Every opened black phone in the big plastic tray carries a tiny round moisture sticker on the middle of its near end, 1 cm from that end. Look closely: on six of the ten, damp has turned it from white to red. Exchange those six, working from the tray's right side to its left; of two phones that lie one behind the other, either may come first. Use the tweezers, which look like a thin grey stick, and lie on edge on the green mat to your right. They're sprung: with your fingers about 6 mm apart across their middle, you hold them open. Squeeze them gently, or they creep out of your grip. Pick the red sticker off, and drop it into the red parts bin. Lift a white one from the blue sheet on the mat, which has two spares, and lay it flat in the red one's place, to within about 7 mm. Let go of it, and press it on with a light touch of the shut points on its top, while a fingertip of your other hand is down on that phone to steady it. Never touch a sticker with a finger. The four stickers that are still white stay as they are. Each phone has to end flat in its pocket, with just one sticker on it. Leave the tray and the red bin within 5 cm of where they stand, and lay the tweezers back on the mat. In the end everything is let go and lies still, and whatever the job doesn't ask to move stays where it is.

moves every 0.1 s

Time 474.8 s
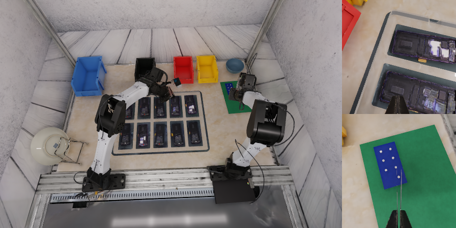C563 R589716391511581557598501479005 L503718389563576516528498404000

R499502499
hold
hold
hold
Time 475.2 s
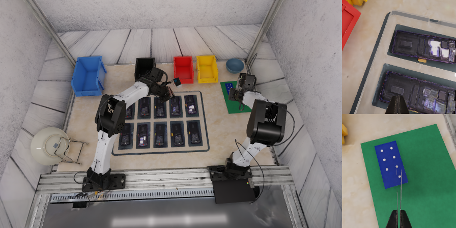C563 R589717390510581557598502481005 L503717389563576516528498404000

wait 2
R499503498499500500500
R499505496498500500500
R499508495
R499508495497500501500
R499509495497500501500
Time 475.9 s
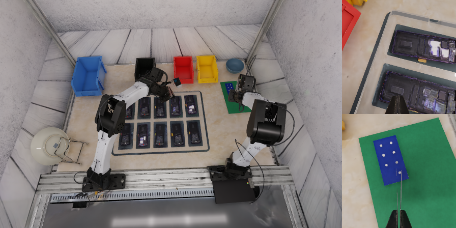C563 R588719389510583556598502481005 L503717389563576516528498404000

R499507496
R499504497
R499503498
hold
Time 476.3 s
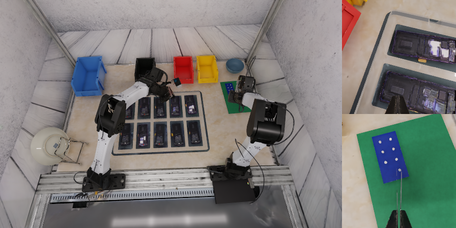C563 R588720388509583555598502480005 L503717389563576516528498404000

hold
R500501500500502501500
R500501500500503502500
R500500500500503502500
R500500500500503502500
hold
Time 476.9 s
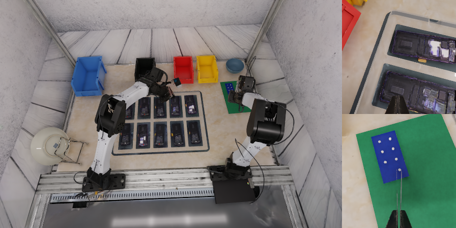C563 R588720388509583555598503479005 L503717389563576516528498404000

hold
R500500500500501500495
R500500500500500500495
R500500500500499500504
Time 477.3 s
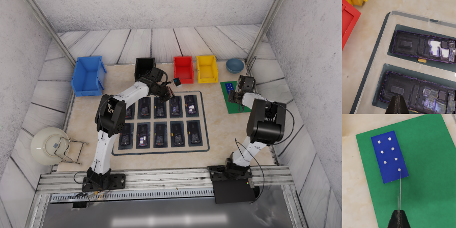C563 R588720388509583555598503479003 L503717389563576516528498404000

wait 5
R500495504502500499500 L506502501
R501489507504500499500 L511504502
R502481511506500499500 L510509502
R503473514508500498500 L509514503
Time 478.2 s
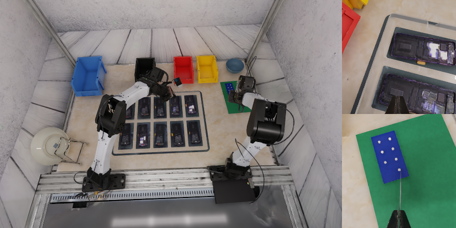C563 R588720389509583555598504479003 L504717389563576517527498404000

R504462519511500497500 L506521503
R505453522514500497500 L503526503
R496445514512499497500 L502529502
R487439506510498497500 L501531500497499502500
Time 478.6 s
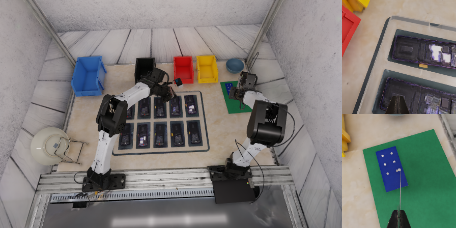C563 R589715392510580559598504479003 L505718390564575518527500404000

R486447502507498498500 L501528500497499502500
R475461494504494498500 L500526499497499502500
R467476486501491499500 L500524499497499502500
R459484479500488499500 L500524499497499502500
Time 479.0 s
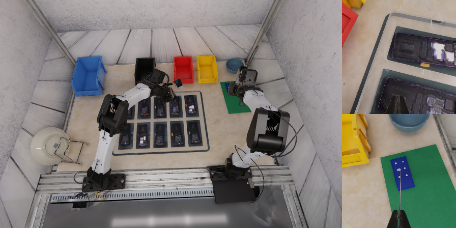C563 R582702391507577564599504485003 L505720390564575518527500404000

R469488481500491499500 L500523499497499502500
R468491481500490499500 L500523498497499502500
R465492481500489499500 L499524498497499502500
R457494477499486499500 L499524498497499502500
